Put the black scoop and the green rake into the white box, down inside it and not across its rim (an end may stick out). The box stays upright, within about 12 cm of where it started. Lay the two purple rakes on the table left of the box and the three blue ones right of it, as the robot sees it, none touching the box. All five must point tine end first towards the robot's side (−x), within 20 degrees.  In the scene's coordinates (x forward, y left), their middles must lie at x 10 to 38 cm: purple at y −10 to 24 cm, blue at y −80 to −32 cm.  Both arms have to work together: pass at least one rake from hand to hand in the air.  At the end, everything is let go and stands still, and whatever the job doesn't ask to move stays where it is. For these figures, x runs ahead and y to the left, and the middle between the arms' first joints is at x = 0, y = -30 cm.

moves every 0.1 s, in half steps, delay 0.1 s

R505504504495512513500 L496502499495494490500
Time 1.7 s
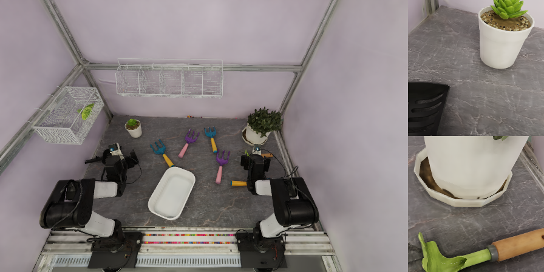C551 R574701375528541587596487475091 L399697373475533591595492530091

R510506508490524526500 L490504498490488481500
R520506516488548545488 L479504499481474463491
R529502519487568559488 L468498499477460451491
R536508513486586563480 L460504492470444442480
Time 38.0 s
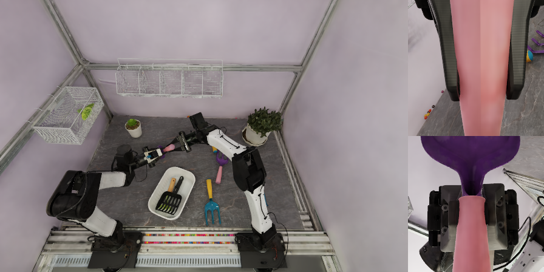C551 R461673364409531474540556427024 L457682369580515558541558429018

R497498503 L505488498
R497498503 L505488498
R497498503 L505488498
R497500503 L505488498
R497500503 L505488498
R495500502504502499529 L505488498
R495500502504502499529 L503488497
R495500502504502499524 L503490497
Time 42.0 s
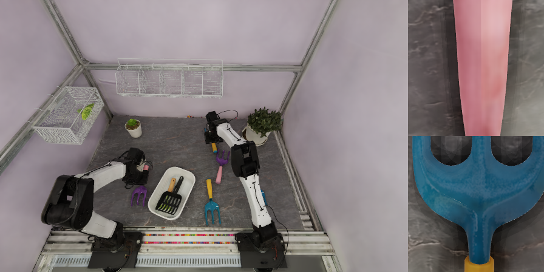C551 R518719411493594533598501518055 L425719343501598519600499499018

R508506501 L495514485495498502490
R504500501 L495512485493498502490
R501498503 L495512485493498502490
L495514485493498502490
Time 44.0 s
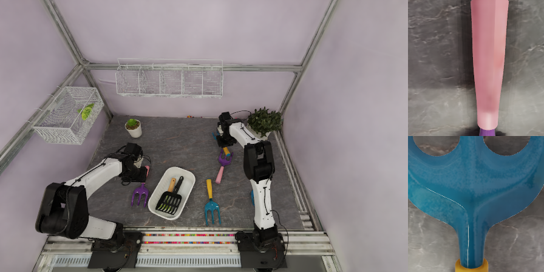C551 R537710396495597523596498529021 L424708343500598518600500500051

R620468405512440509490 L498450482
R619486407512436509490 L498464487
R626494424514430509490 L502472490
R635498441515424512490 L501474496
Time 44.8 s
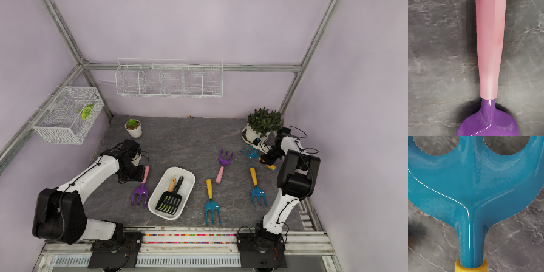C551 R589713372481596518569500572021 L424702340499599515600500501051

R506534500508456514490 L503496499
R482520504509470512490
R479504505507482509490
R482500502505490508490
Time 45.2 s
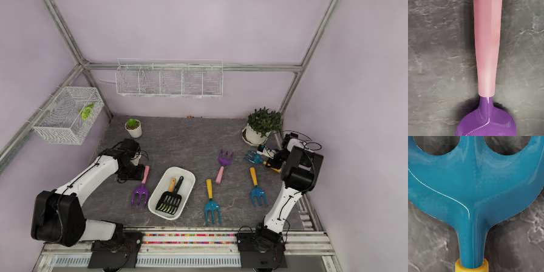C551 R595720372475596516554500584021 L424700340500599516600500500051

R482498498501494509490
R481498495501496509490
R481498495499498508490
R481498495498498510490
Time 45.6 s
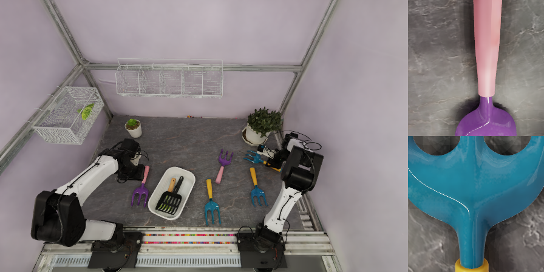C551 R595720373475595517552499585021 L424700340500599516600500500051

R481498493498498510490
R483498494499498508490
R486498493498498506490
R489498494
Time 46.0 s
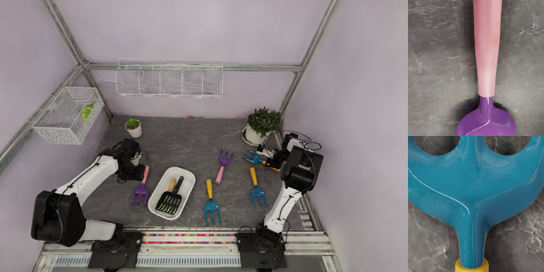C551 R594720373472595517551500586021 L424700340500599516600500500051

R493498495
hold
hold
hold
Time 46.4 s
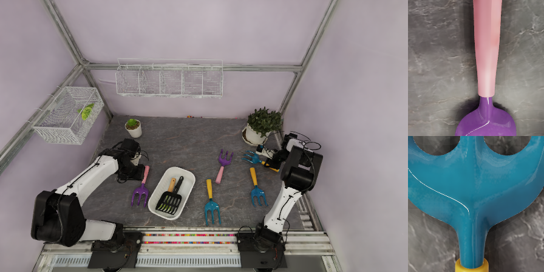C551 R593720372471594516551501586021 L424700340500599516600500500051

hold
R502498501501502498532
R502498501501502498532
R504498501501502498526
R503496503
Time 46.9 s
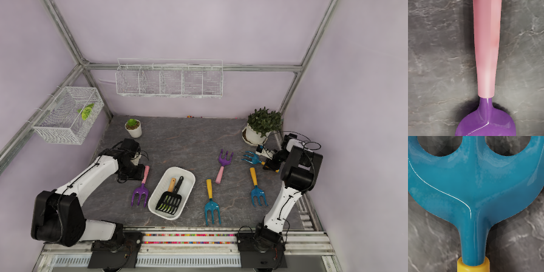C551 R593721372470594515551502586050 L424700340500599516600500500051

R503496503
R503496503
R503496503
R508468501 L521496501501516503500
R511438500 L543492505502532505500
R512424490495522502500 L579484512505562510500
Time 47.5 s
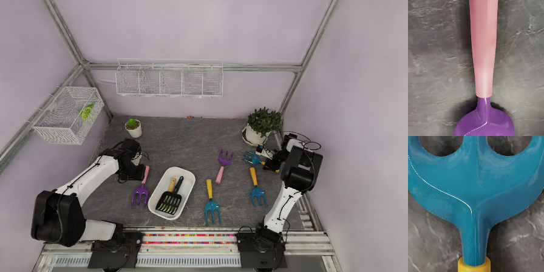C551 R592720371470594515551503586051 L426700340500599516600500496051

R517418483490542503500 L599476519507584515500
R512434466476576508500 L613472524510600519500
R513452454465602513500 L615472523511608523500
R513472454458622515500 L616476521512610526505
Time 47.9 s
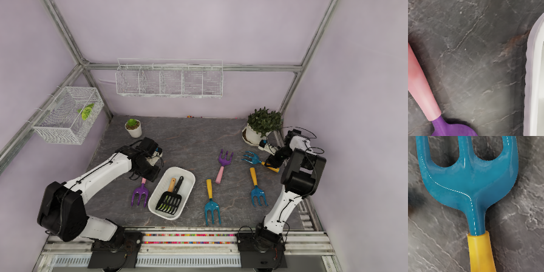C551 R592709370471594517567507574051 L444697342503598519589506454051

R511484453454632515500 L616476521511614528505
R509494469452638514500 L618480522513614528505
R509498486453642513500 L619482524514616531500
R509500503455644511500 L621488523516616531500
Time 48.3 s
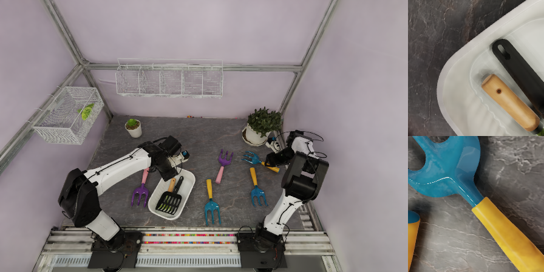C551 R593707365473595514595524520051 L466694346506597523548517414057

R510500512458646510500 L621492523516618533500
R511500521459646508500 L619502524517618536500
R514500526461646507500 L617508524517618536500
R515506523461646507500 L611520521518618538505
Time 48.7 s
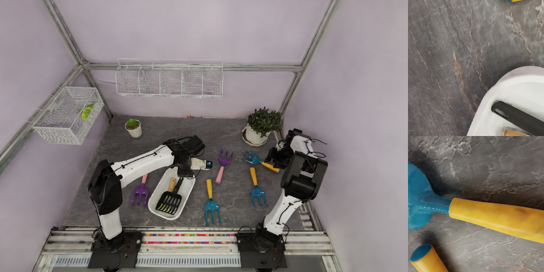C551 R593706366476596513583528451051 L489693349508596527489528405058

R515512516459646506500 L606528519518618538505
R517514512461648507500 L601536520520618539500
R519514513462648505500 L598544519521620542500
R519518511464644504500 L596554518521618542500
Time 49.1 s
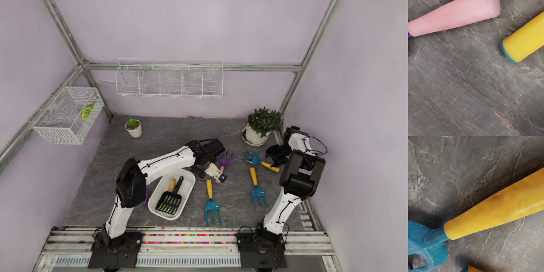C551 R592706368478597512530518406051 L509697352511595531435530430062

R520522514467640503505 L594564517521618542500
R519532511472616500500 L572574518517596536500
R519540511477594498500 L551582519514574531500
R519558513485562495500 L527576518510544521500
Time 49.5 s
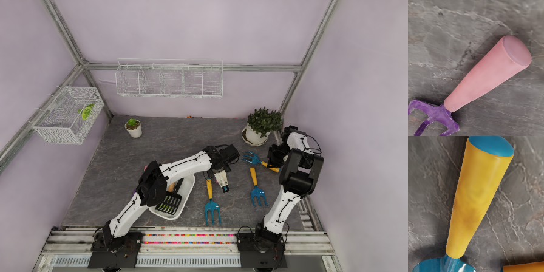C551 R592708369480597510469503405055 L524707354512594533405521476062

R516574510489536494500 L517566519507526511500
R513576505492520493500 L512548515505514504500
R512570502494510493500 L510538512504506501500
R515546505497506490500 L501532509
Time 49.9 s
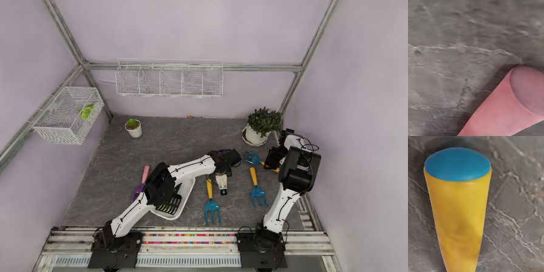C551 R592716369480598509452498412055 L528716356512593534402516491062

R517528506499504491500 L496532505
R516520504497502490500 L492526504
R515520499496502492500 L491522501
R514520497494500493500 L491522501498502506500
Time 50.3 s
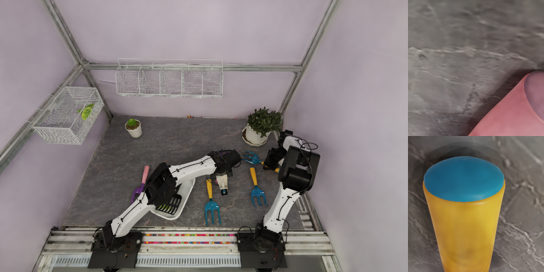C551 R593718371481598511450500413055 L529717357513593535402517492062

R513520494494500493500 L489522500498500506500
R511518493494500493500 L489522500498500506500
R510512497 L491516501
R507506498 L495508502
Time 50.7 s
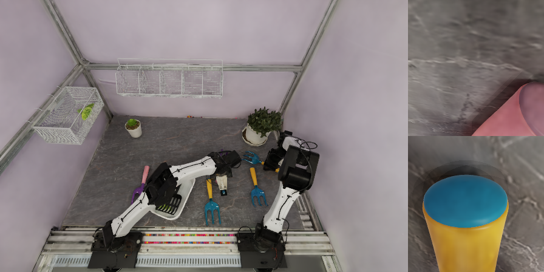C551 R594720370483598509450499413055 L528719357512593535402516492062

hold
hold
L500496500
hold
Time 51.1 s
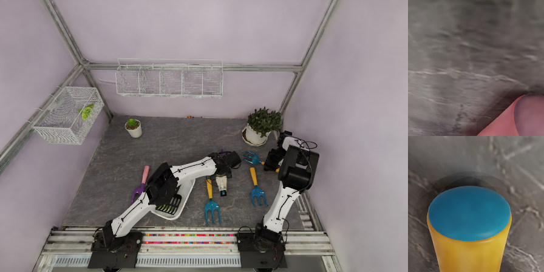C551 R594721370485599508450499413055 L528720356511593534401514492062

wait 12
L501500503500500500460
L501500503500500500460
R498500499499500502460 L501500503500500500460
R498500499499500502460 L501504503500500500476
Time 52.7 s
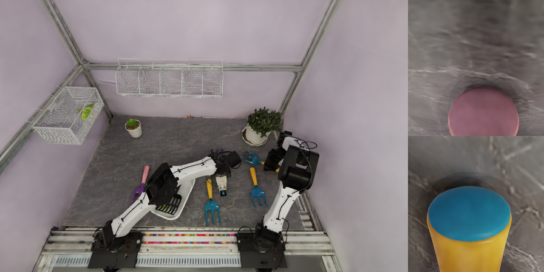C551 R594721370485599508450499413047 L528720356511593534401514493024

R497498501499500502462 L503502503501500498478
R497498501500500500479 L504504501501500498478
R498498499500500500479 L504502501501500498478
R500498500500500500479 L504502501
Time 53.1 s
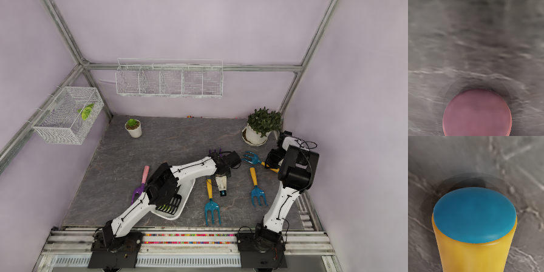C551 R594721370485599508450499413021 L527720356511593534401514493023

R500484500 L499482502
R500470500 L496460501498498499490
R501446496500492500490 L456434505493482495490
R503422497503482497490 L419410511489466490490
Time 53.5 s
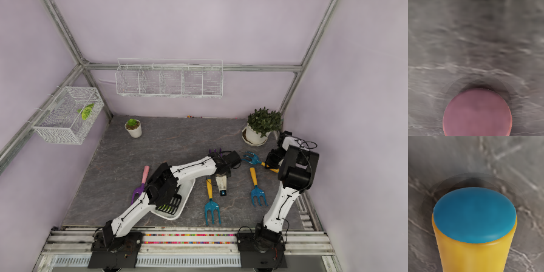C551 R594720369484599506450497413021 L527719357511593534401514492023

R505416491505462493490 L367402515481444487490
R505414481505444491490 L344388520478428479490
R506420472507424488490 L336394517477414477490
R510428467507410486490 L333414507472406477490
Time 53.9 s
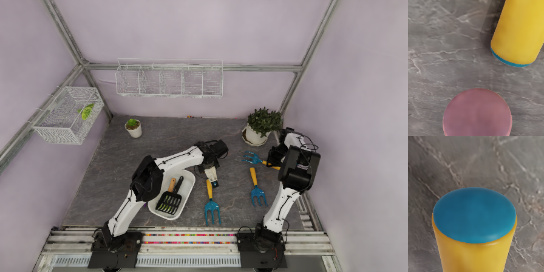C551 R594713368483599503466497406021 L507708361505596529408516464023

R511440464507400486490 L333436492467396479490
R513448464507396488490 L332450483464388481490
R515454465507394488490 L332460475465378485490
R513456464506392489490 L338464471465372490490
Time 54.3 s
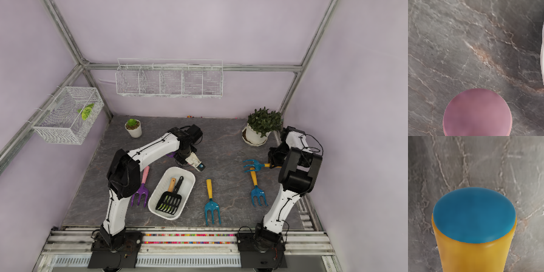C551 R594709363486599497510498400021 L479699366501598518441515421023

R513462464505392491490 L345474463466370494490
R513466460503390492490 L350484456467368498490
R512476455499390496490 L353496447468366505490
R511484453499390497490 L359502444471366511490
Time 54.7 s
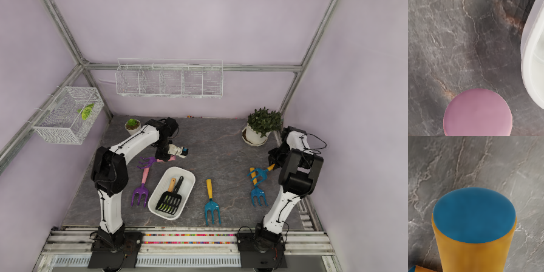C551 R595706359490599492557499418021 L452698365496600502503503400023

R511492453498392499490 L362510441475366516490
R513498452498392499490 L362514441477366522490
R515508454500398500490 L363522439481368529490
R517516459502404501490 L362530441483370536490
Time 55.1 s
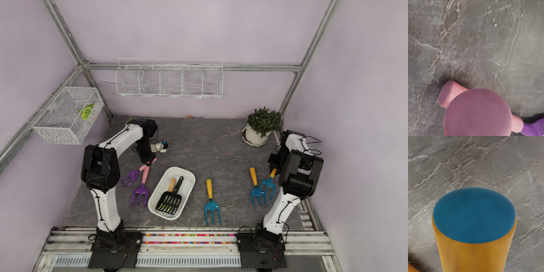C551 R595709351493598483590499456021 L429704360492598485566494425023

R519528471504422501490 L369542439485376541490
R519536483506436500490 L374554441484382545490
R518534496508458496490 L405562452486410538490
R515532505510474495490 L432566465488434532490
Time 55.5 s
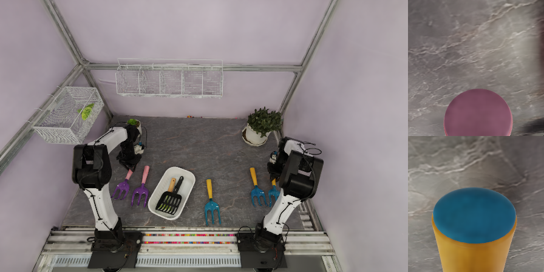C551 R596716345496597478600502490021 L408711353489595472597505478023

R514524509508486495490 L465552474494462521490
R512522509508492496490 L485540482497480514490
R511516506506494496490 L493522485497490509490
R508510503 L497510486495496507490
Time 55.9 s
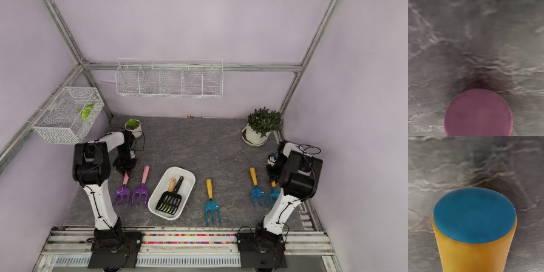C551 R596720345498598481600501498021 L402719351487594468599513499023

R508504501 L498504482493498506490
R508502501 L498502482492500504490
R507502498 L496504482492500504490
R505500498 L496502482492500504490
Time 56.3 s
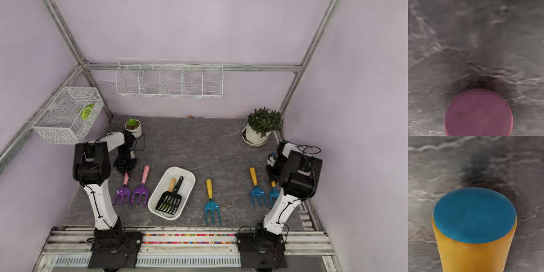C551 R597720346499598482600501499021 L401720352487594468599514500023

R505500498 L498502482492500504490
R504498499 L499502485495500502490
L498502487495500502490
L500502487
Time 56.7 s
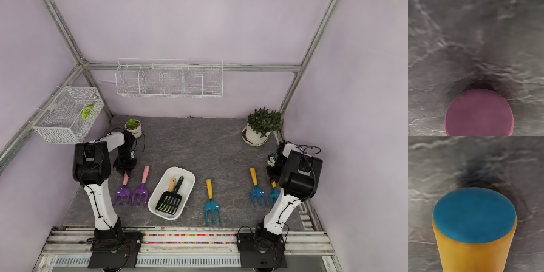C551 R597721345500598482600500500021 L401720351485593467599516500023

L502502490
L502502490
L502502490
L502502490
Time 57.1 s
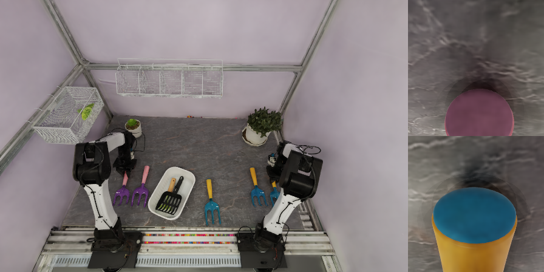C551 R597721345500598482600500500021 L401720351484593467599517500023

L503500491496500499530
L503498492496500499530
R500498500500500500531 L503498492497500497525
R500498500500500500531 L503494503
R500498500500500500526 L502492505
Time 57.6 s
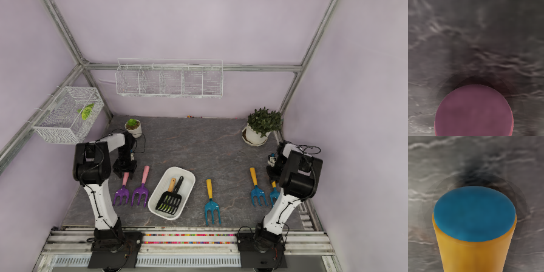C551 R597721345500598482600500500037 L401720349484592464599517500051

L504492508
L502492505
L504492508
L504494508
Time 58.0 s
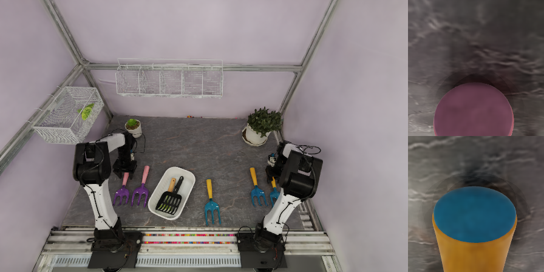C551 R597721345500598482600500500051 L401720349484592464599517500051

R499474502 L506470513
R499450504 L509446516
R499412508 L514412520510498497500
R502384513 L519390518516498497500
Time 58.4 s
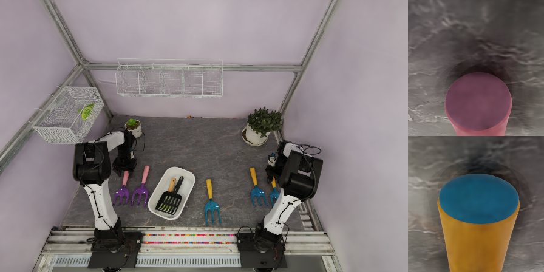C551 R597718345499598481600501500051 L401717350485592464599516500051

R499386508 L521388512523498496500
R494404498 L520394509529496496500
R490444488492500504500 L514432503520496497500
R490472486492502504500 L510464502511496498500
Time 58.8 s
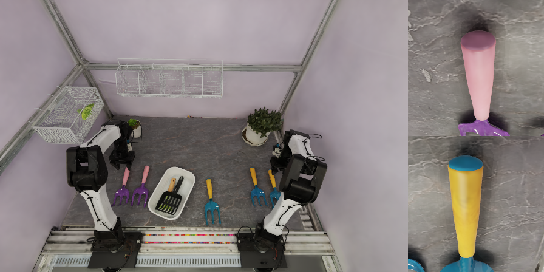C551 R599702348501599485600499500051 L403702353486596474599515502051

R493486491495502502500 L509484505507498498500
R494490498 L506490507507498498500
R497492503 L506490507507498498500
R498492506 L506490507507498498500
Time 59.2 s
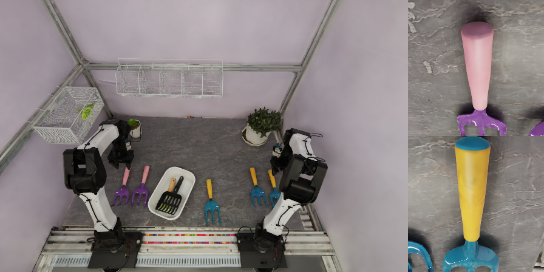C551 R598700346499598481600501500051 L403700352487596475599514503051

R500492506 L505490508506500500500
R501494504 L504490508506500500500
L502490507
L498494506
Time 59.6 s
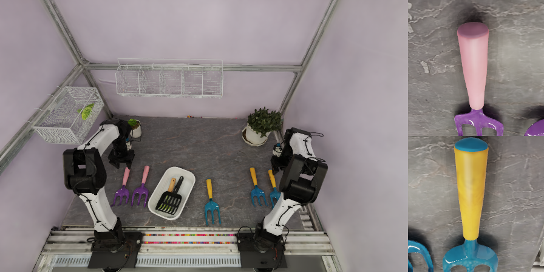C551 R598700347500598482600500499051 L404699352488596476599513503051

L498496506
hold
hold
hold
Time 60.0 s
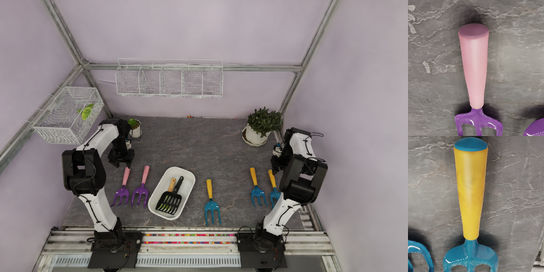C551 R598700347500598482600500499051 L404698353488597478599513503051

hold
hold
hold
hold
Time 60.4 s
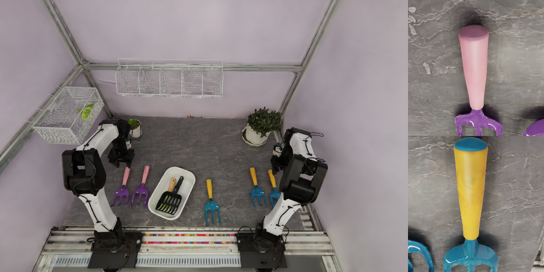C551 R598699347500598482600500499051 L404698353488597478599513503051

hold
hold
hold
hold
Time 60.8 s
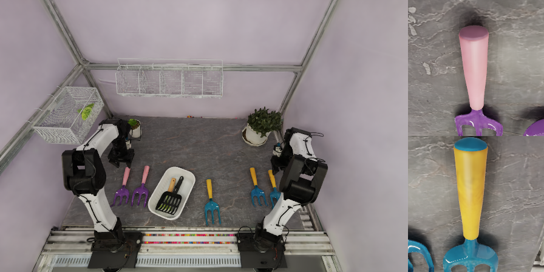C551 R598699347500598482600500499051 L404698353488597478599513503051

hold
hold
hold
hold
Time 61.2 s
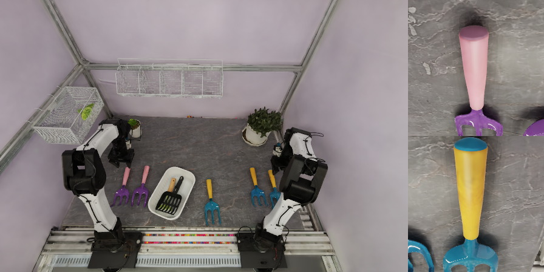C551 R598699347500598482600500499051 L404698353488597478599513503051

done
